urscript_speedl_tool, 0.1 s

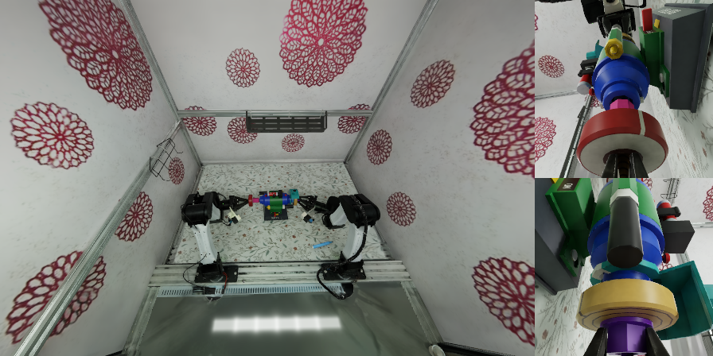R 186 773 490, -90 3 43, -1 -100 4, 26. L -123 775 480, 98 0 19, -3 98 17, 9. Camera 878, 0 76 65, 100 0 0

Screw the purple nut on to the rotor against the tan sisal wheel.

speedl(in_tool([0.000, 0.000, 0.000, 0.00, 0.00, 0.00]), a=5) # right
rq_move(154) # right
speedl(in_tool([0.000, 0.000, 0.000, 0.00, 0.00, 0.05]), a=5) # left
rq_move(195) # left
